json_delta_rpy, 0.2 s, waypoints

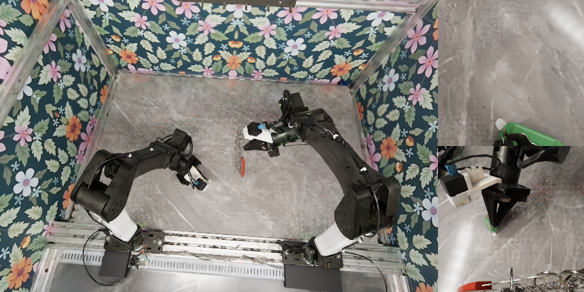R 304 -61 200, -15 80 -58, 98 17 -2, 1. L 237 91 27, -16 -64 -75, -74 58 -34, 3. Camera -2 16 884, 41 2 -91, 7 -100 0

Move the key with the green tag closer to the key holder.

{"right": {"grip": 0.00}, "left": {"position": {"x": -3.8, "y": -2.8, "z": -0.4}, "rotation": {"roll": 0.8, "pitch": 2.2, "yaw": 0.0}, "grip": 0.00}}
